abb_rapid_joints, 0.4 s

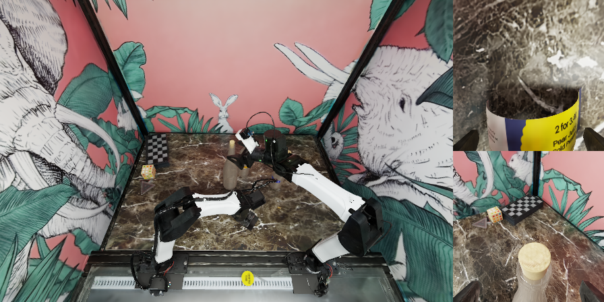R joints 34 88 76 -10 -25 -10, 359 16 301, 47 81 -34, 86 -51 0, 88. L joints -62 109 71 -42 -6 -27, 183 -22 22, 16 -10 -98, -58 -81 -1, 93. Camera -130 60 881, 64 -1 -77, 0 -100 2
T_ROB_R: MoveAbsJ [34.1,88.2,75.9,-9.9,-25.4,-10.0], vmax, fine, tool0;
T_ROB_R: g_MoveTo 87.8;
T_ROB_L: MoveAbsJ [-61.5,109.2,70.6,-42.0,-6.1,-26.8], vmax, fine, tool0;
T_ROB_L: g_MoveTo 93.5;

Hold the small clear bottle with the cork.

T_ROB_R: MoveAbsJ [32.3,65.0,60.0,-17.4,-10.8,-4.2], vmax, fine, tool0;
T_ROB_R: g_MoveTo 88.9;
T_ROB_L: MoveAbsJ [-61.6,85.1,55.9,-29.2,-12.6,-17.9], vmax, fine, tool0;
T_ROB_L: g_MoveTo 89.4;
